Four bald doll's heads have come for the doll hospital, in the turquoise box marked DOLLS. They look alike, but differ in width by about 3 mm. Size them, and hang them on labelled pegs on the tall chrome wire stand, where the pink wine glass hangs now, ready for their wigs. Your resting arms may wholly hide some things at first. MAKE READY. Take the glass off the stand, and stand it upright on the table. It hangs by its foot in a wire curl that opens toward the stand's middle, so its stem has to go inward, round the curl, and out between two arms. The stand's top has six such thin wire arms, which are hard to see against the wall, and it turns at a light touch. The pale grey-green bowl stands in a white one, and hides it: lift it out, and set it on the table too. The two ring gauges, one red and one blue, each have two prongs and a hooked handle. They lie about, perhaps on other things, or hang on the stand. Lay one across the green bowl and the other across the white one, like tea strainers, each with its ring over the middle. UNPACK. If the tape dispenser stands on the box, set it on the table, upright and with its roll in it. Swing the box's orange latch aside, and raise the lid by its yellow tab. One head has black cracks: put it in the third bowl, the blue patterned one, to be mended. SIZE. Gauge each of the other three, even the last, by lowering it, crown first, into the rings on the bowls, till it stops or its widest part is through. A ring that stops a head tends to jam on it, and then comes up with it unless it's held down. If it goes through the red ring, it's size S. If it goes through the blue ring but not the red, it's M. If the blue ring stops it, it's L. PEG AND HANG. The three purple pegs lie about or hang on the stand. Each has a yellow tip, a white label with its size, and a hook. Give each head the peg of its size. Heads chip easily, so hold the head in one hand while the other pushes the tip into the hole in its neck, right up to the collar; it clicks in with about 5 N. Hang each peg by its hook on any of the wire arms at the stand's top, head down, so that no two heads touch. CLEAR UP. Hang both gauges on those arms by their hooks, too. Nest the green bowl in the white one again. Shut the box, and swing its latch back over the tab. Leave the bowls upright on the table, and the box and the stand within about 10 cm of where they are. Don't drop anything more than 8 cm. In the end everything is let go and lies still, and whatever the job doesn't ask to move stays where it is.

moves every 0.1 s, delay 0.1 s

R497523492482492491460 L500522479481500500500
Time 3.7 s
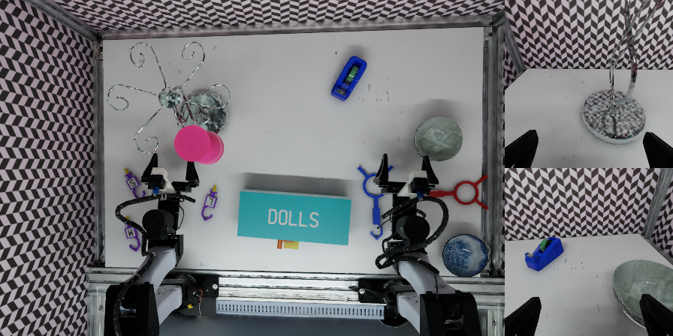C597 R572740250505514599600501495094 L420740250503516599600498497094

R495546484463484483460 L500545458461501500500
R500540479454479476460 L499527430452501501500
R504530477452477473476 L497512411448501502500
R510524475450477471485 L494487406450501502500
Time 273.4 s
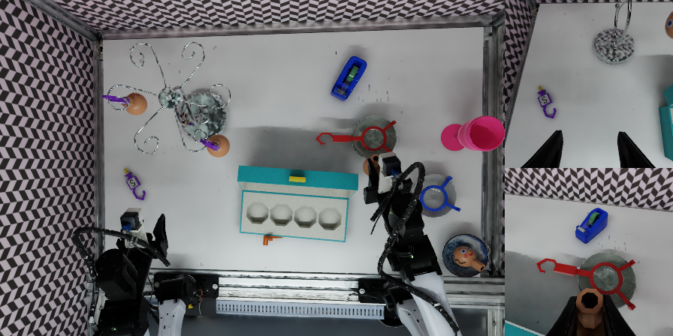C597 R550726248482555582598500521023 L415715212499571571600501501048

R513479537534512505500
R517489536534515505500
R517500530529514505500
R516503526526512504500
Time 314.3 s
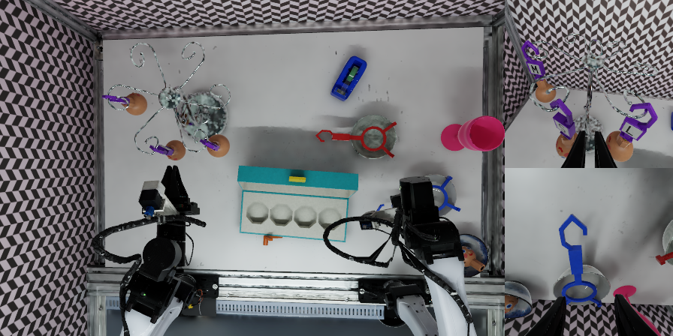C597 R572737218515598513472492596045 L438684243491529595599494511003

R504510489493498497500 L501496495491493504500
R503510488493498498500 L496500493494495504500
R503510488493498498500 L493505492495496504500
R503510488493498498500 L494503493496497504500
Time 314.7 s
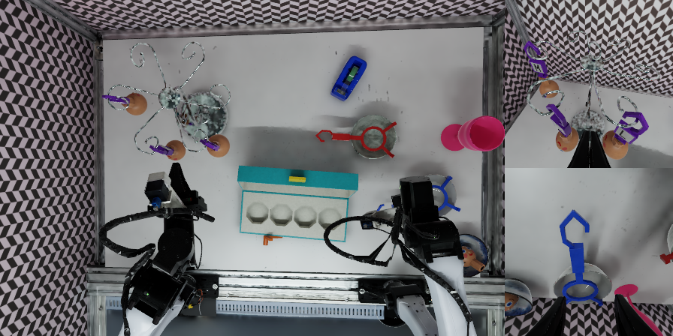C597 R572737218517598512472492596045 L441682244485536592598497518000

R503510488493498498500 L496501494497498503500
R503510488493498498500 L496500495497498503500
R503509490494498498500 L497499496
R502506492495499498500 L498499497
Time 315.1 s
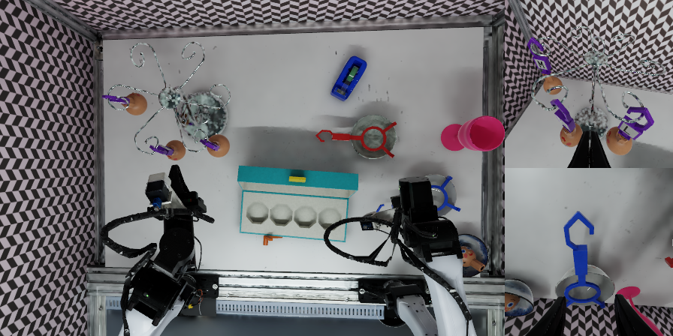C597 R573739217517598510471495596045 L440682242482537591598499519000

R502503494496499498500
R502501496
R501500497
hold
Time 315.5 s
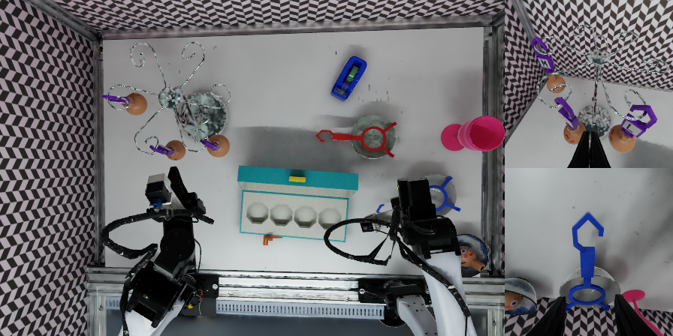C597 R573740215518598507470499596045 L439682242481539590598501520000

hold
hold
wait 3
L502500514503502498500
L504501528505504498500
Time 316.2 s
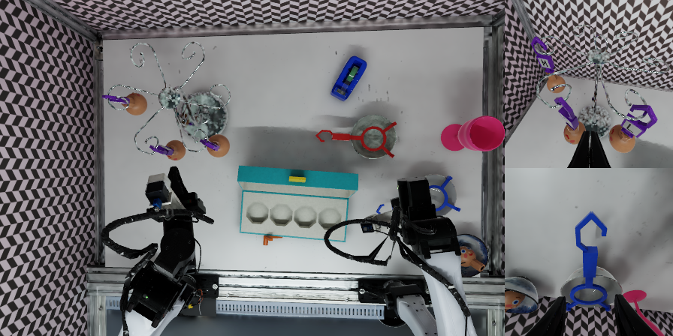C597 R573740215519598506470500596045 L439682242481538590598501520000

L502507538504504498500
L498514542503503499500
L499517535501504501500
L500517529500505501500
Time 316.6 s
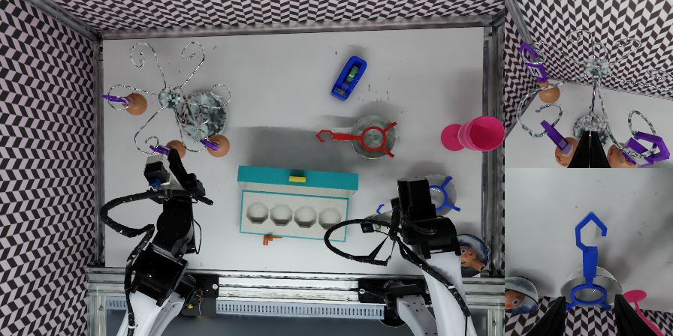C597 R573740215519598506470500596045 L438685252482537591598499520000

L501512517499509502500
L500509508499513502500
L499506502499515502500
L498504499499515501500
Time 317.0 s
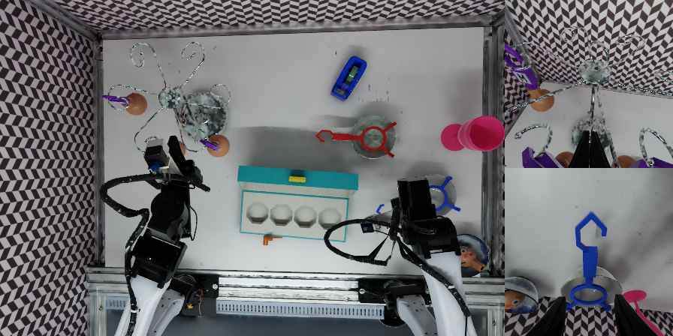C597 R573740215519598506470500596045 L437688258486538591599500515000

L498499497501516501500
L498496496502516500500
L498497496502516501500
L499498497502516501500
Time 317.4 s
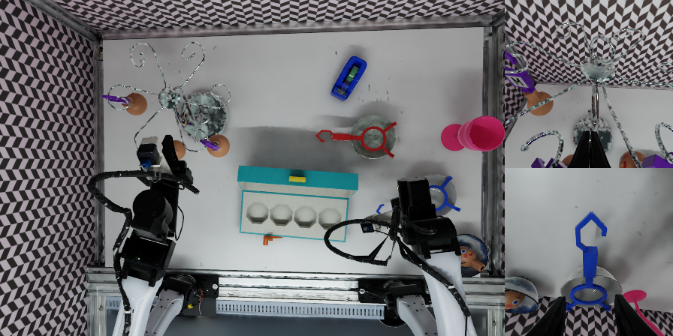C597 R573740215519598506470500596045 L434689258496539592600500504000

L499499498502516501500
L497498498502515501500
L496498497502515501500
L497497497502515501500
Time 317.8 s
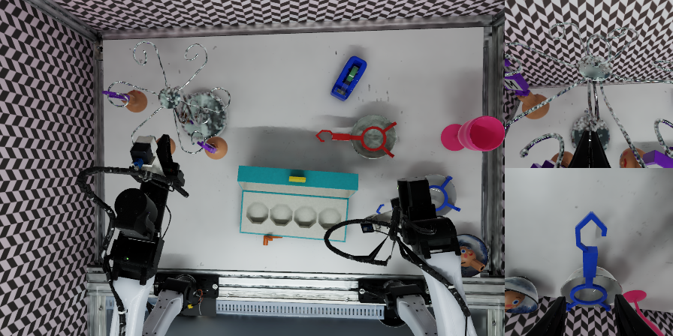C597 R573740215519598506470500596045 L433689259508540591600499492000

L497497497503515501500
L497497498503514501500
L497497498502514501500
L497497499502514501500
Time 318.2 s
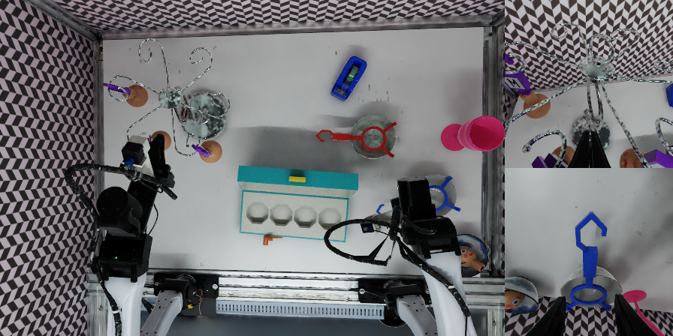C597 R573740215519598506470500596045 L430689259517540590598499481000

L496497501502515501500
L496498502501515501500
L497499502501515502500
L498500501501515502500
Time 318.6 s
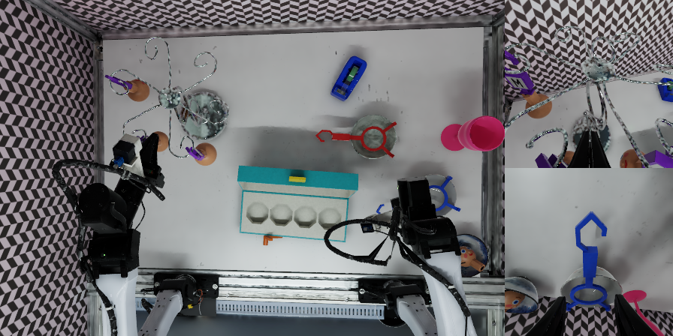C597 R573740215519598506470500596045 L427688259527539588596499471000

L498500500501515501500
L497500500501515501500
L497500500501514501500
L497501500501514500500
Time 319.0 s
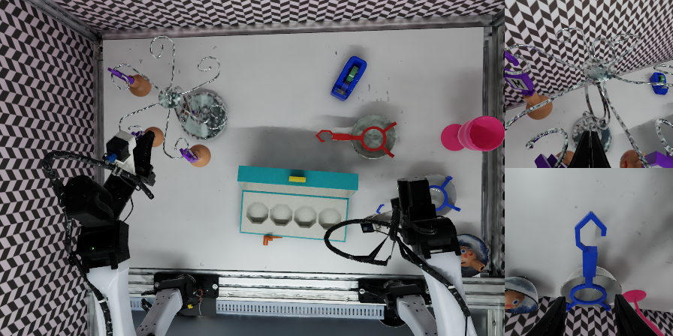C597 R573740215519598506470499596045 L425688261537539585592499461000

L497501500500514500500
L496501500500514500500
L496502500500514500500
L497502500500514500500
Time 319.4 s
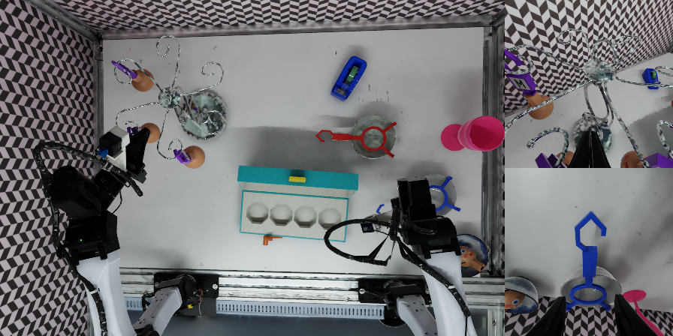C597 R573740215519598506470499596045 L423688262545539580587499451000

L497502499500514500500
L497503500500514500500
L498503499500515499500
L498503499500515499500
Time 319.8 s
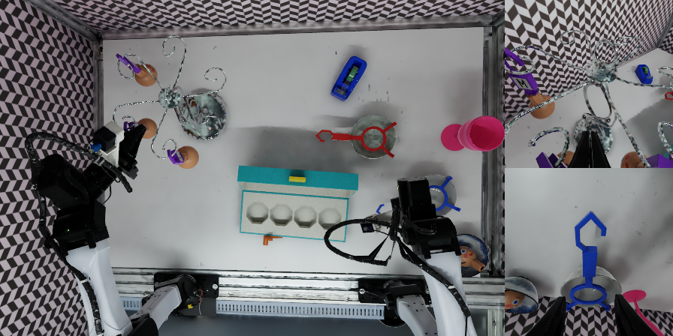C597 R573740215519598506470499596045 L421687264553539575582500442000

L498504498499514498500
L498504498499514498500
L498504498499514498500
L498504498499514498500
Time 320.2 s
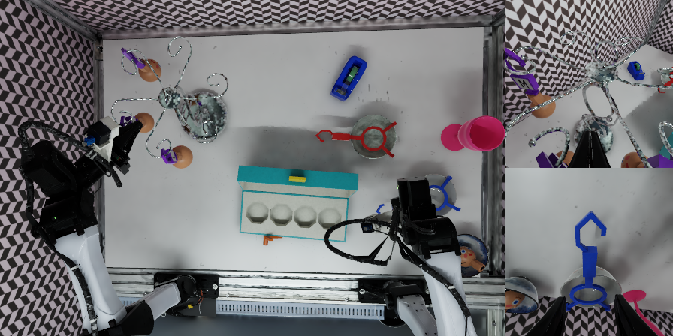C597 R573740215519598506470499596045 L419687266561540569575500434000

L498504497499514497500
L498504496498514497500
L498504497498513497500
L497503498498511497500
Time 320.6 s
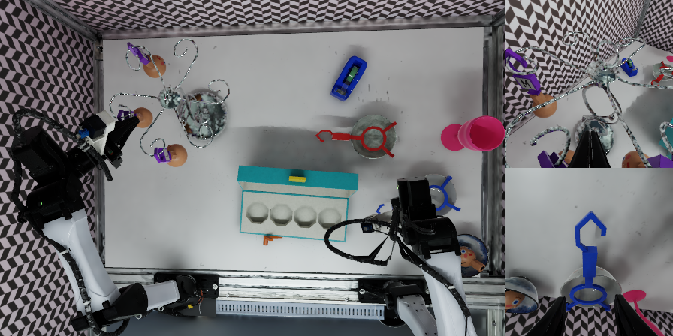C597 R573740215519598506470499596045 L417687268568540561566501425000

L492499486498507496500
L485495476498503496500
L479489466498500495500
L478483463500499495500
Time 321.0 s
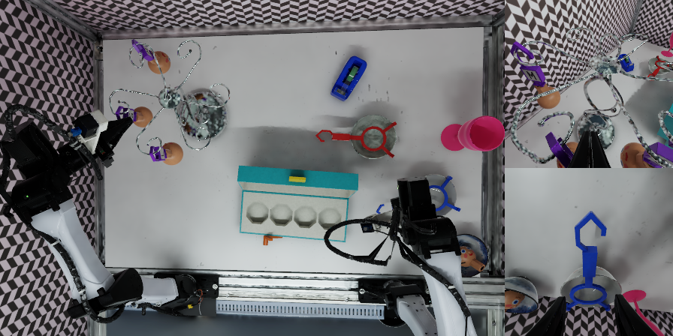C597 R573740215519598506470499596045 L413687266569542559565500424000

L481479467502498496500
L484477472503498496500
L495479479504500497500
L503481484504502496500
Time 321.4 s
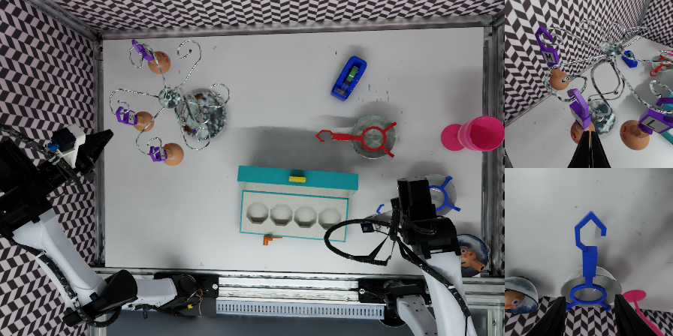C597 R573740215519598506470499596045 L403685260565543562569499428000

L508486488503503496500
L509487489503503496500
L508486490503503496500
L508486490503503496500
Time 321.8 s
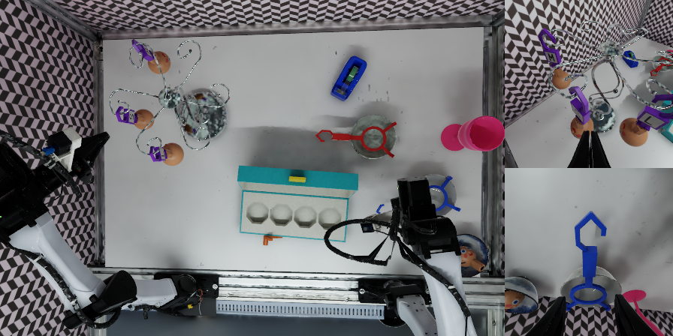C597 R573740215519598506470499596045 L403684259565543563569500428000

L507488491503502496500
L504490493502501497500
L502495496
hold
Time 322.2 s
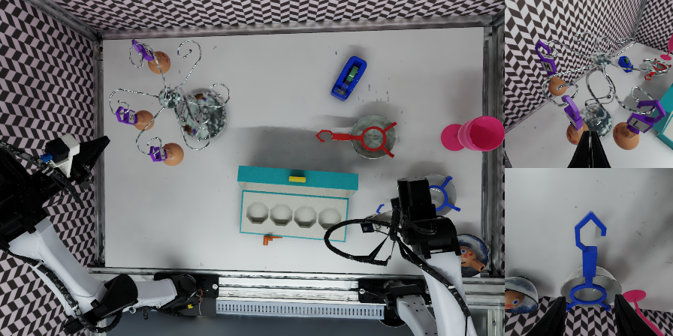C597 R573740215519598506470499596045 L405680257568539563568501426000

L498506502
L498506502
L498506502
L498506502
L498506502
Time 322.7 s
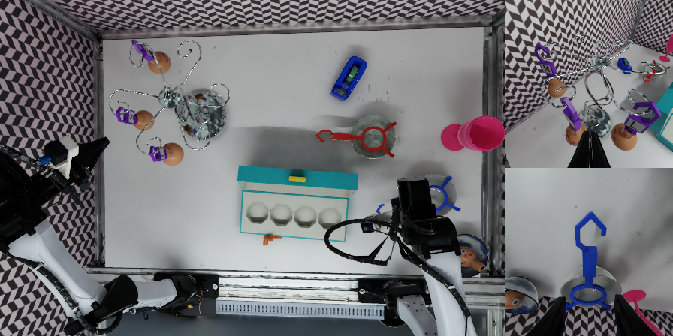C597 R573740215519598506470499596045 L405679256568538563568500426000

L498505502
L498504502
L498503502
L499503502
R500509505503502501495 L490511503499491505500
R500518511505505501495 L481519504498483509500
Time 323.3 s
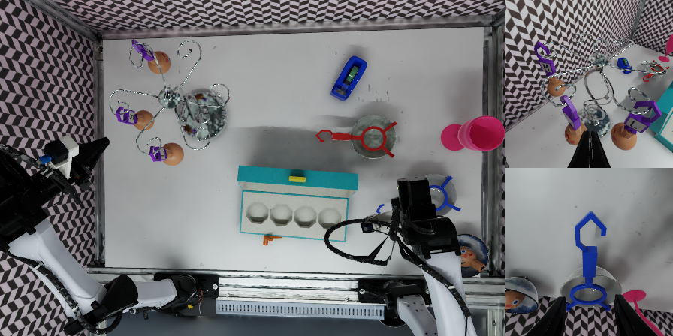C597 R573740215519598507470499596044 L405681256568538563568499427000

R501527509504505500500 L478531490496473512500
R502531504502504500500 L478527478497467515500
R503530501500503500500 L484527466500467515500
R504527500 L485527465504469514500
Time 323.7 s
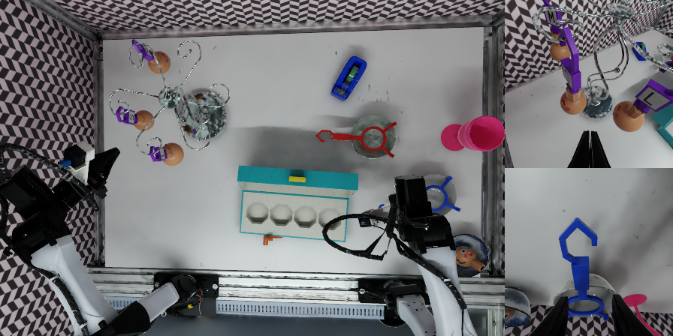C597 R573746217519598509473496596041 L403698249552550569582493444000

R505524499499502500500 L487529462512479509500
R505522496498502499500 L488530460519488506500
R504516494497501499500 L485523463523495503500
R503511492496501499500 L488515467525500502500
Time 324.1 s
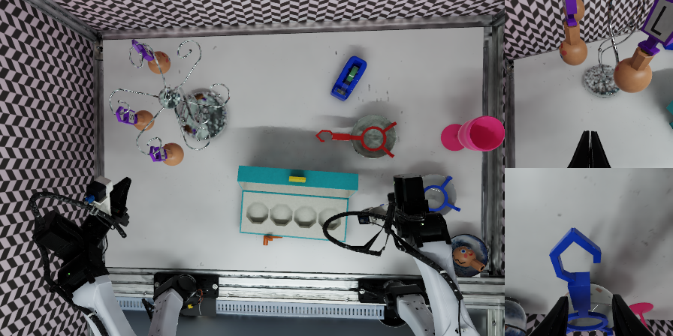C597 R574752217519598509474496597041 L400717230532549581594496465000

R503508493497501500500 L488508478520501501500
R503507493497501500500 L489508483513499500500
R503507493 L494498493509501502500
R502507493 L499493498507502504500
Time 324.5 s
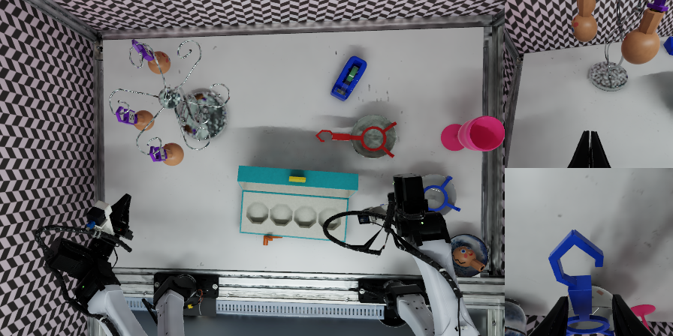C597 R574752217519598508475497597041 L396723223531539587595494469000

R502507493 L502490502506503505500
R502506494 L501491502505502505500
R502504496 L501492501505502505500
R501501499 L501492501504502504500
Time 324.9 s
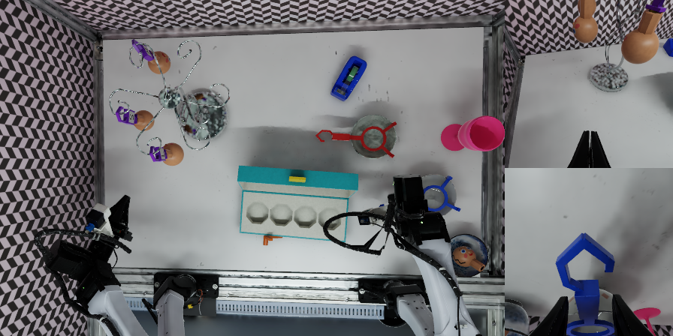C597 R575754216519598506475499597041 L396723222531537588595495469000

L501493501504501504500
L501495500503501503500
L501497500
hold
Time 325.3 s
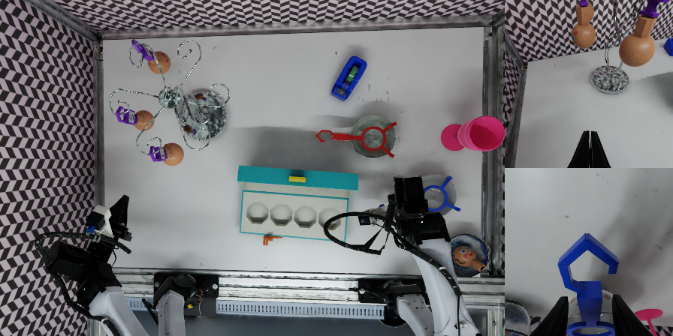C597 R575754215519598506475499597041 L396721223531535588594500467000

hold
R500500500500500500460
R500500500500500500460
R500500500500500500482
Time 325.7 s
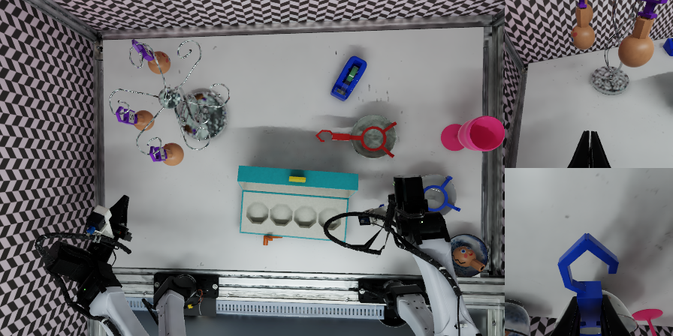C597 R575754216519598506475499597018 L396721223531535589594501467000

R500500500500500500484
R500500500500500500483
R500500500500500500483
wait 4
R498486494498501501490
R497472488495502502490
R487450499506505508490
R478435511517509515490
